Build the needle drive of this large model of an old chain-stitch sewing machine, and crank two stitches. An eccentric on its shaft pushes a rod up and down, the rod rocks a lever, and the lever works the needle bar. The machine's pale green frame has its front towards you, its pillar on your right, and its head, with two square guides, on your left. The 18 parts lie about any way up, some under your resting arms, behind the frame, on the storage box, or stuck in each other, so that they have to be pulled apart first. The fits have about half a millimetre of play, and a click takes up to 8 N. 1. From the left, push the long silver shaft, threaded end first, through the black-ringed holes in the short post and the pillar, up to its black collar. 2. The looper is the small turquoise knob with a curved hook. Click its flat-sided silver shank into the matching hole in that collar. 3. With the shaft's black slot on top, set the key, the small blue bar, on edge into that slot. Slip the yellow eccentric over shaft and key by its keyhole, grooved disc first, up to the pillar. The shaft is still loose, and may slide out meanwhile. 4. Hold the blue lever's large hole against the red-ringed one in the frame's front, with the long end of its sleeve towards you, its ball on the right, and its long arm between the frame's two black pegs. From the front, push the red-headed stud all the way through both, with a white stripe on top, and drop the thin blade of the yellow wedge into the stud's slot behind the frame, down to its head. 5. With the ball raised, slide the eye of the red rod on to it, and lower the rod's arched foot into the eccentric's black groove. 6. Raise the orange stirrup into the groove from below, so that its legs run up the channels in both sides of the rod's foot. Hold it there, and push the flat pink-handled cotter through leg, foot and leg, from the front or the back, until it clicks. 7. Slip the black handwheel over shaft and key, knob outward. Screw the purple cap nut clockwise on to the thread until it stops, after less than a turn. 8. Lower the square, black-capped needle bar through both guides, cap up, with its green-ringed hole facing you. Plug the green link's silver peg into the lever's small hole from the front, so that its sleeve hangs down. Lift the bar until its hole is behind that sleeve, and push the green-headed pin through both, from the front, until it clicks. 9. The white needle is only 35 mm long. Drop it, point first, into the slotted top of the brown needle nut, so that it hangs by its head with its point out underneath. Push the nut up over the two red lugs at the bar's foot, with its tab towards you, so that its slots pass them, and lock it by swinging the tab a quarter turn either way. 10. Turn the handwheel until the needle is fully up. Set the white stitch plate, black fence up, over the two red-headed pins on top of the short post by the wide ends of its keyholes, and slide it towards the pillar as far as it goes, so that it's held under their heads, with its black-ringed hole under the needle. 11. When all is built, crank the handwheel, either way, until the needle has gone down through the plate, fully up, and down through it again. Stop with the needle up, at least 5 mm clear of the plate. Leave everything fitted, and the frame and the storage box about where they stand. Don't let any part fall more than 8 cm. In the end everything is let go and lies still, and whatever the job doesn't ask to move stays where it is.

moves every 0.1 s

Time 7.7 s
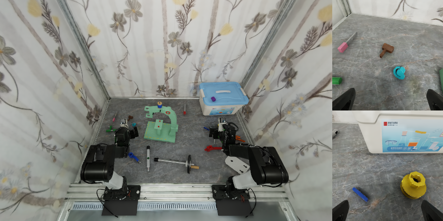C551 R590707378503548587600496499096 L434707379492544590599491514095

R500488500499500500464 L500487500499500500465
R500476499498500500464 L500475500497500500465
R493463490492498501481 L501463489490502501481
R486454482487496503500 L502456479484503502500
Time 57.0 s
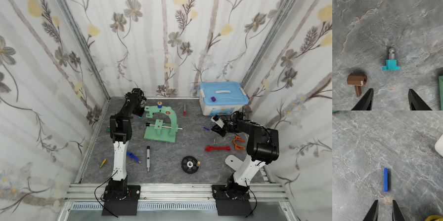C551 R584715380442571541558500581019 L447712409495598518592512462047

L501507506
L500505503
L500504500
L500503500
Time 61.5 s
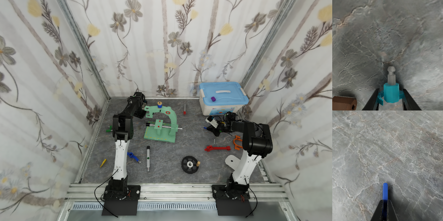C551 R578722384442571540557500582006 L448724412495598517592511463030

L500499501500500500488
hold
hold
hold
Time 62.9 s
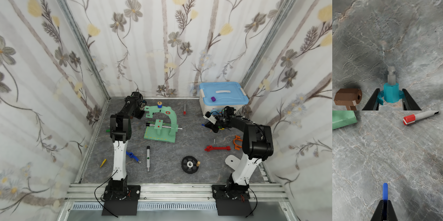C551 R570712384439572534550501586006 L446721409498599517589509455030

R464476480497490500495 L508471504518516493490
R463473481498490500495 L507472505519516493490
R465469484499491500495 L506475504519517494490
R467468486500492500495 L506475504518517495490
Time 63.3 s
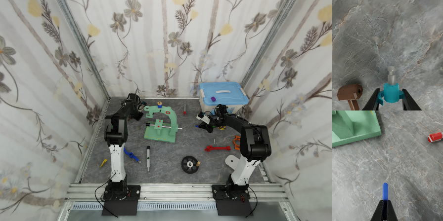C551 R557707379436573524539504592006 L446718406506596527583510445030

R467466485500493500495 L506474504519517495490
R467466484499493500495 L506472505520517496490
R469467484499493500495 L505472503519517496490
R469465484499492500495 L505470504520517497490
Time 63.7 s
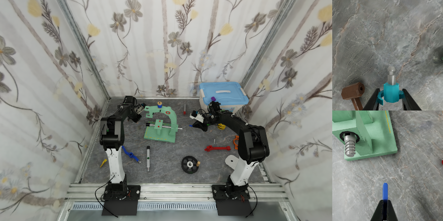C551 R545700376434573517530505595006 L445716404513593536575515435030

R469465484498492500495 L505470504520518497490
R470465484498493500495 L506472502520517497490
R469469482497492499495 L506472500520518498490
R469474480496492499495 L507472498521519499490
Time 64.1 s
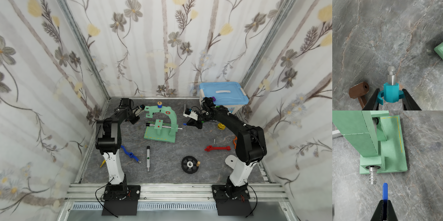C551 R533690373432573511520504598006 L444714402519588544565522427030

R475480482496493499495 L508472500520517499490
R487500487495496499495 L508471499522519499490
R498519491495499498495 L509471497524521500490
R503521494495500498495 L509472493525522500490
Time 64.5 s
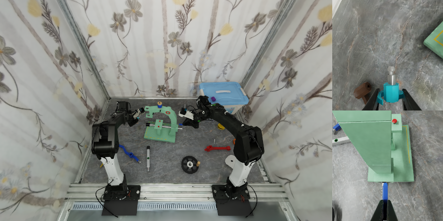C551 R528688370432573506515506599006 L444712398527582551553532422030

R504516495496500499495 L510471492526523501490
R503507498 L511470493527524502490
R503504497 L512471493528524502490
R503503497 L512472491529524503490
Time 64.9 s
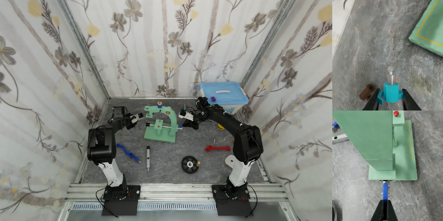C551 R528690370433574505515507599006 L445710394535573559537547420030

R503503497 L513473490529524503490
R502503497 L513472490529524504490
R501501498 L513471490530524504490
L514471488530523505490
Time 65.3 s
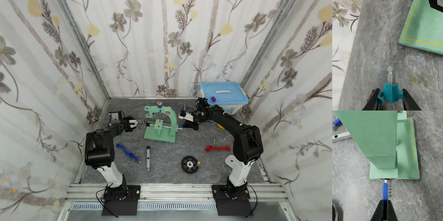C551 R528692369433574504515509599006 L446708390545562564520563425030

R500498499 L514473486530523505490
R500498499 L516473486530522506490
R500498499 L516473486530522506490
R500497500 L518474488530521506490
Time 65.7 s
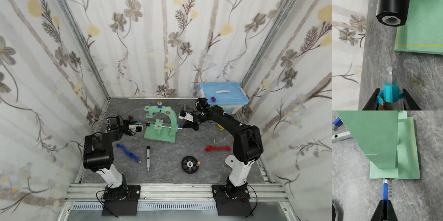C551 R528692369433574504515509599006 L448707385553551567504578437030

R500497500 L519475490529520506490
R500497500 L516477493523516504490
R500497500 L516479495517511502490
R500498500 L516482495512508501490
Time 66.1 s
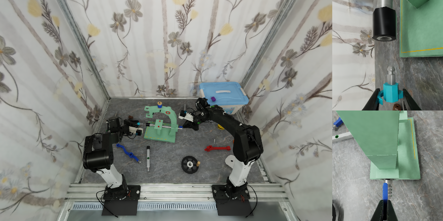C551 R528692369433574503515509599006 L450704385559543569494587451030

R500498500 L517486493509506500490
R500498500 L517488493507505500490
L519488493507505500490
L517487494507504499490
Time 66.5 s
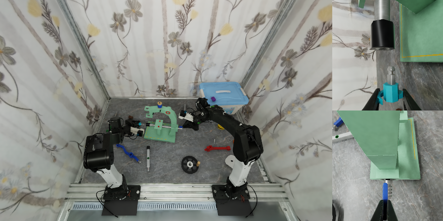C551 R528692369433574503514509599006 L453704384561541568492588454030

L512487494506503499490
L508487495505502499490
L506487496505502499490
L506487496505502499490
L506487496505502499490
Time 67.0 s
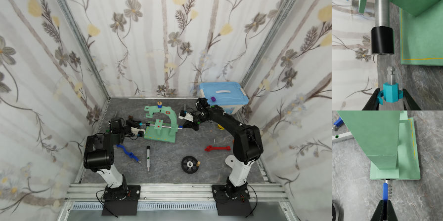C551 R528692369433574503514509599006 L454704384561540568492589455030

L506488496504502499490
L506489496504502499490
L505494497
L504498497
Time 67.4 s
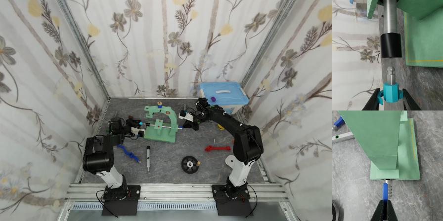C551 R528691369432574504514509599006 L455701383562538569491591459030

L503500498
L502500499
hold
hold
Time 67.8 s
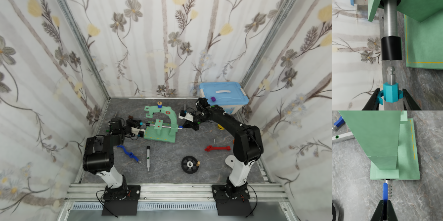C551 R528691369432574504514509599006 L456701383563537569492591459030

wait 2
L502501500
L504501499501501500490
L503501500
hold
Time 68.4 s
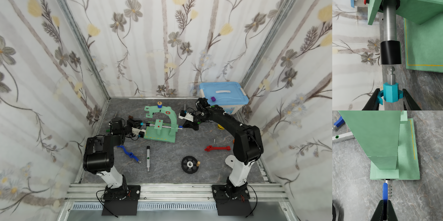C551 R528691369432574504514509599006 L457701383563536568491591459030

hold
hold
hold
L500502500
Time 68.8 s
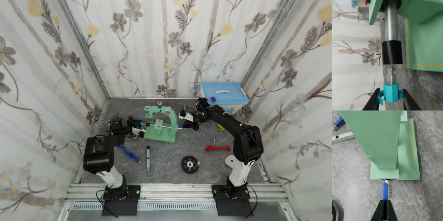C551 R528691369432574504514509599006 L457700383563536569491591460030

L500502500
L500502500
L500502500
L500502500
L500502500
L500502500
L500502500
L500504500
L500504500
L500503500
hold
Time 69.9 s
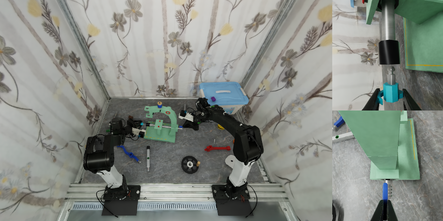C551 R528691369432574504514509599006 L457701383563536568491591460030

hold
hold
L502500499
L503500499
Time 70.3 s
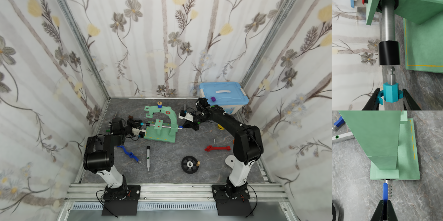C551 R528691369432574504514509599006 L457701383564536568491591460030

L502500499
hold
hold
hold
L501499500
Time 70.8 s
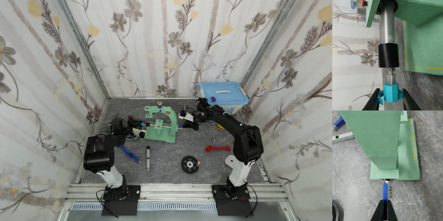C551 R528691369432574504514509599006 L458702383564536568491591460030

L503499500
L503499500
hold
hold
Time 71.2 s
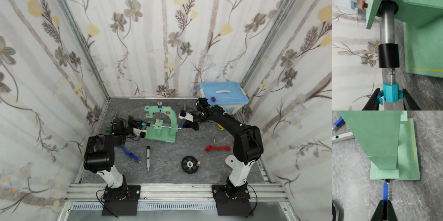C551 R528691369432574504514509599006 L459702383564536568491591460030

hold
hold
L501499500
L503499499
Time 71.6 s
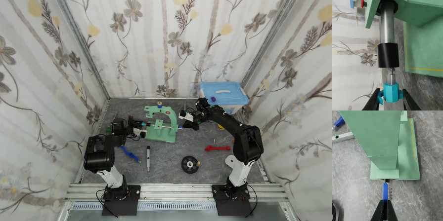C551 R528691369432574504514509599006 L459702383563536568491591460030

L502498499
L502499499
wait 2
L502499500
L503499499
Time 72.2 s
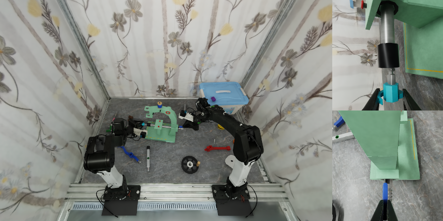C551 R528691369432574504514509599006 L459702383563537568491591460030

L503499499
hold
hold
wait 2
L506498499
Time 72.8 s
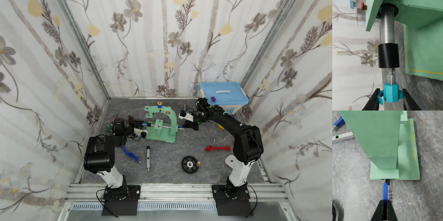C551 R528691369432574504514509599006 L460702383563537569491591460030

L512497499501501499490
L516497498
L517498498
L515499498
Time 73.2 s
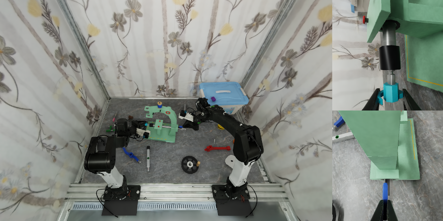C551 R528691369432574504514509599006 L465701382564536568491591460030

L513499498
L511499498
L507500499
L507500499
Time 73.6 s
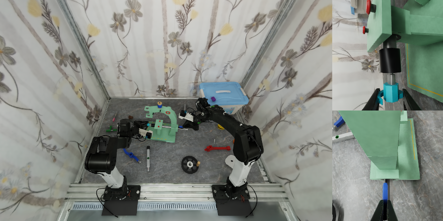C551 R528691369432574504514509599006 L468701381564536568491591460030

L507500499
L509499499
L509499498
L506499499
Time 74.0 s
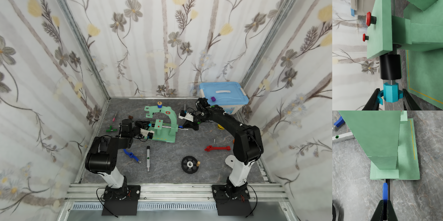C551 R528691369432574504514509599006 L471701381564536568491591460030

L502500499
hold
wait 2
L506499498500502499490
L512499496500503499490
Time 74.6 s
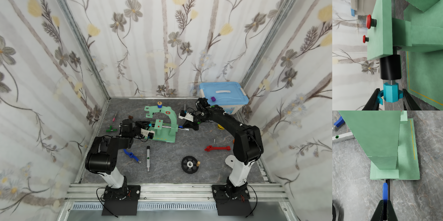C551 R528691369432574504514509599006 L472701381564536568491591460030

L515499496500503499490
L516499496
L520498491499507497490
L524497486499511496490
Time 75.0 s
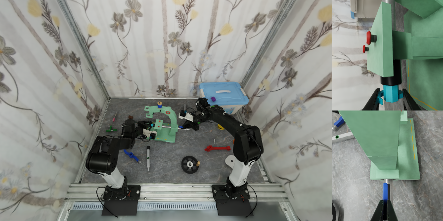C551 R528691369432574504514509599006 L475701381564536568491591460030

L528496482499514495490
L532495477498518494490
L532495478499518494490
L531495478499518494490
L525496482499514495490
L520497486499511496490
L517497489499509497490
L516497490499509497490
L513498491500507497490
L510498493500506498490
L508499495500505498490
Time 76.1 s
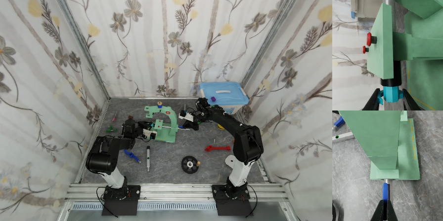C551 R528691369432574504514509599006 L475701380564536568492591460030

L506499496500504499490
L503499498500502499490
L502499499
L502499499
L503499498
L503500498
L503499499
L503499499
L502499499
L502499499
L502499499
L502499499
L502499499
L502499499
L502499499
L502499499
R501503501502501500495 L503499499
R501506501503501500495 L502499499
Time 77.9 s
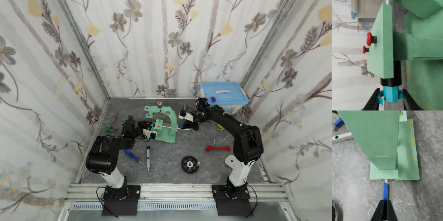C551 R528692369432573504514508599006 L475701380564535568492591460030

R502509501505501500495 L502499499
R502508501505501500495 L502499499
R502504502505501500495 L502499499
R501500503504500500495 L502499499
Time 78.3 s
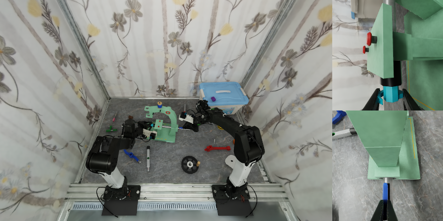C551 R528694369432573506515505599006 L475701380564535568492591460030

R501499502503500500495 L502499499
L502499499
L502500499
L502500499
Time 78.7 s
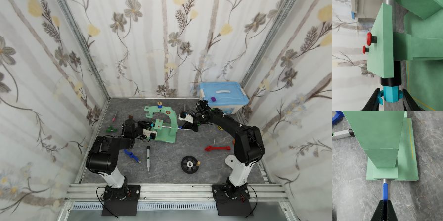C551 R528694369431572507515504599006 L475701380564535568492591460030

R502500499 L502500499
L502499499
hold
hold
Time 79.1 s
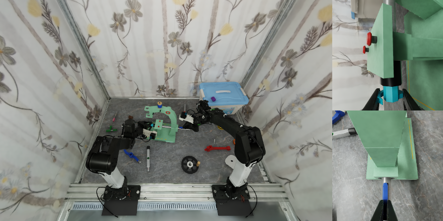C551 R528694369432573508515503599006 L475701380564535568492591460030

hold
hold
hold
R500501500
R500502500
R500502500
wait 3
R500503500
R500504500
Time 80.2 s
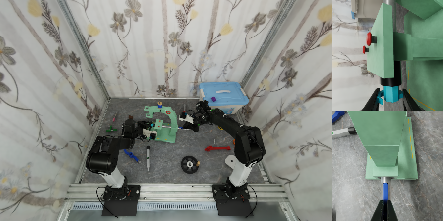C551 R529694369432573508515503599006 L475701380564535568492591460030

R500504500
R499503501
R499502501
R500502500
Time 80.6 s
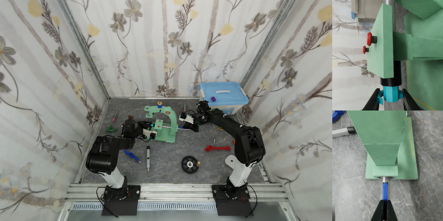C551 R529695369432573508515503599006 L475701380564535568492591460030

R500503500
R500503500
R500502500
R500502500
R500502500
R500502500
R500502500
R500502500
hold
R499498500
R499495500
R499494500
R499495500
R499495500
R499495500
R499494500
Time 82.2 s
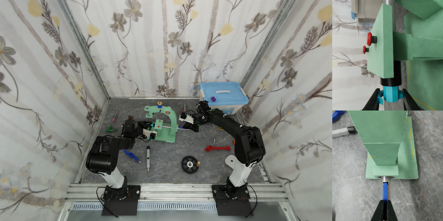C551 R529695369432573508515503599006 L475701380564535568492591460030

R499495500
R499495501
R499496501
R499497501
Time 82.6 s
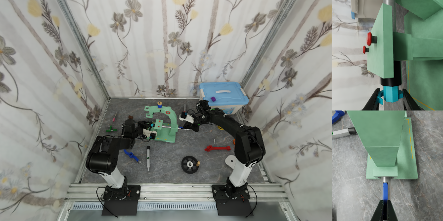C551 R529694369432573508515503599006 L475701380564535568492591460030

hold
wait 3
R500500500502500501495
R501501500504500503495
R501502499505500504495
